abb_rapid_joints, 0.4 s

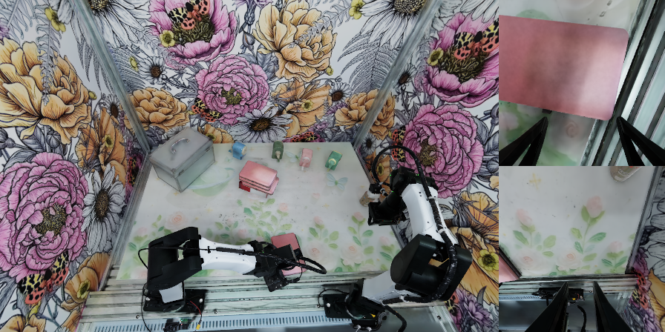R joints -20 87 78 -80 0 -22, 243 -393 151, 0 0 -100, 1 -100 0, 33. L joints -75 98 54 -24 -6 -5, 111 -39 19, 20 -31 -93, -93 -37 -7, 93. Camera -130 66 885, 64 0 -76, 3 -100 2
T_ROB_R: MoveAbsJ [-20.0,87.2,77.5,-79.8,-0.4,-21.7], vmax, fine, tool0;
T_ROB_R: g_MoveTo 32.9;
T_ROB_L: MoveAbsJ [-75.1,98.2,53.6,-24.0,-6.1,-4.8], vmax, fine, tool0;
T_ROB_L: g_MoveTo 92.6;

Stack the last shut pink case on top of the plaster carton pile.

T_ROB_R: g_MoveTo 31.6;
T_ROB_L: MoveAbsJ [-72.2,100.3,55.5,-23.9,-5.1,-2.2], vmax, fine, tool0;
T_ROB_L: g_MoveTo 92.9;
